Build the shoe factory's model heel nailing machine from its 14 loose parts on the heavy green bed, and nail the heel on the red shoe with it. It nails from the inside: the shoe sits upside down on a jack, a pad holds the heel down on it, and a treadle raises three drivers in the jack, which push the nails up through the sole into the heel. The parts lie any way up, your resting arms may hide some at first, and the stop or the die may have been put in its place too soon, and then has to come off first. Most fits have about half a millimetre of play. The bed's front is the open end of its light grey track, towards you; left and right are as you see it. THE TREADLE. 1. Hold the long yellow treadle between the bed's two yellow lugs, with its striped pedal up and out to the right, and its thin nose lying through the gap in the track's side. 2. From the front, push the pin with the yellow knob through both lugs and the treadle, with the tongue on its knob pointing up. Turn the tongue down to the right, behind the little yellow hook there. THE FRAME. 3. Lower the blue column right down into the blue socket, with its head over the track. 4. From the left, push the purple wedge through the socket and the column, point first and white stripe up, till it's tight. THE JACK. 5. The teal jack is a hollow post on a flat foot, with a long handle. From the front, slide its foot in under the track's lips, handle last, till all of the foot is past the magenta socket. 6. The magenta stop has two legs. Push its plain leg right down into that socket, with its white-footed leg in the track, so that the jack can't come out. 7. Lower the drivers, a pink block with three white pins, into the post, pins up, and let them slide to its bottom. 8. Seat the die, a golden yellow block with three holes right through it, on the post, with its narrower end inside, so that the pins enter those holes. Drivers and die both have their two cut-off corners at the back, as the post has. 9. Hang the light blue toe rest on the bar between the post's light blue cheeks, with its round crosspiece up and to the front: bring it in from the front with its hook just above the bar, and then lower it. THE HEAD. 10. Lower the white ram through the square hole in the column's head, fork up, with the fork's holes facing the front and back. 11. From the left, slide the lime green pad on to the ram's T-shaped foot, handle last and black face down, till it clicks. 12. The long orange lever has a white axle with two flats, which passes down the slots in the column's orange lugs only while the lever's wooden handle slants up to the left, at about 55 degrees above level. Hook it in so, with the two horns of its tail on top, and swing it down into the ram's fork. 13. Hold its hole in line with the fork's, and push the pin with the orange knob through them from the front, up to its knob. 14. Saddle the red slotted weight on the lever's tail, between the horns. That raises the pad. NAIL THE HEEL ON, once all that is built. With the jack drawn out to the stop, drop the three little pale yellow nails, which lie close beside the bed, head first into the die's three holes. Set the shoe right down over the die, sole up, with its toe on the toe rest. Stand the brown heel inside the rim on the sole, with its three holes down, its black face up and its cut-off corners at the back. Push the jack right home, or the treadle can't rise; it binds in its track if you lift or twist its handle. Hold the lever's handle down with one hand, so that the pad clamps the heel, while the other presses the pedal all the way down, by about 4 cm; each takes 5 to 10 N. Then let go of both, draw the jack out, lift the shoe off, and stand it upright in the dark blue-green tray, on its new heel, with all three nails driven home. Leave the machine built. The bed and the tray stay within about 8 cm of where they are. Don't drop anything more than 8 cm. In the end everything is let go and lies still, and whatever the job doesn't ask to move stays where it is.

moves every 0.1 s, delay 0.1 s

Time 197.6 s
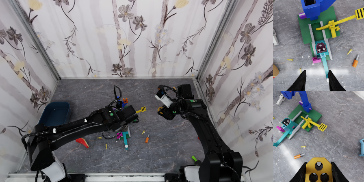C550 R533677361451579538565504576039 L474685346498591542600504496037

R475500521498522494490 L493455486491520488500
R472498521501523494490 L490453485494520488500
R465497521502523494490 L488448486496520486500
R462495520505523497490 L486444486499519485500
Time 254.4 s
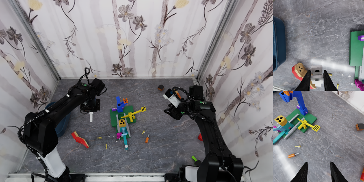C550 R543673362446571546563499577036 L432688371476595522597522511020

L520450523535504508490
L523447522536503505490
L524444521537502504490
L527442520538501501490
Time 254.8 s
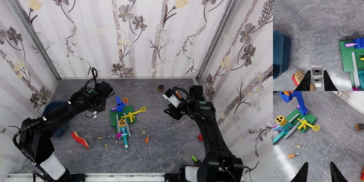C550 R543673362446571546563499577036 L440680373472584547596527508020

L529440518538500499490
L531439515539498497490
L532437512539497494490
L534437508539496491490
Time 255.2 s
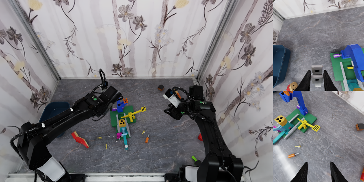C550 R543673362446571546563499577036 L452671375474567570596527509020

L535437506539495489490
L537444504537494486490
L536453503535493485490
L528462503529493486490
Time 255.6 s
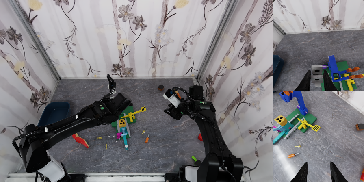C550 R543673362446571546563499577036 L465661374479546586597519513020

L519479506522493489490
L511491508516493491490
L507496507513494492490
L507495506511495492490
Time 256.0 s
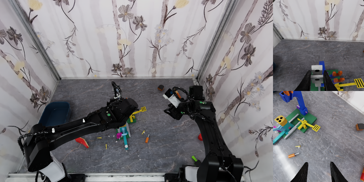C550 R543673362446571546563499577036 L472661374480534592598511518020

L506489505510496493490
L504488505509496493490
L502489504508497494490
L501493503507497495490
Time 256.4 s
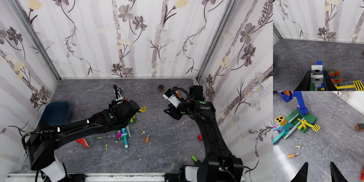C550 R543673362446571546563499577036 L473664375479531593598508519020

L501494503507497495490
L501493503507497495490
L501492504507497495490
L502492503506498496490
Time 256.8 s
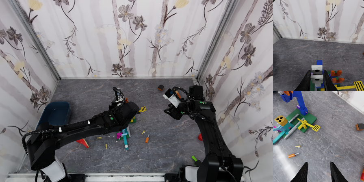C550 R543673362446571546563499577036 L473666374479530593598506520020

L502492503505498497490
L502492503504498497490
L502492503503499498490
L502492503503499498490
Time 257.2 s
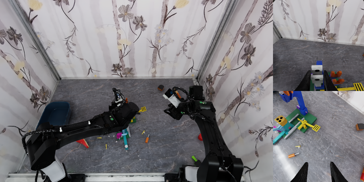C550 R543673362446571546563499577036 L473666375478529593598505521020

L502492503503499498490
L502492503503499498490
L502492502503499498490
L501492502503499498490
L501492501
